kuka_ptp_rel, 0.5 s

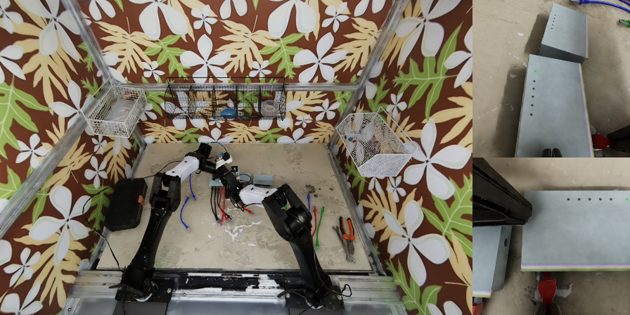R joints 40 126 82 -11 22 28, 438 -10 21, 63 6 -77, 9 -100 0, 6. L joints -15 156 131 -42 59 48, 508 20 37, -6 -87 -49, -96 -9 26, 0. Camera -97 -48 886, 65 4 -76, 4 -100 -2

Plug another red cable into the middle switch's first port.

R: PTP_REL {A1 0.03, A2 -1.02, A3 0.92, A4 -2.40, A5 0.08, A6 -0.03}
R: GRIP(20.7)
L: PTP_REL {A1 0.57, A2 -3.81, A3 -1.37, A4 1.07, A5 3.28, A6 0.60}
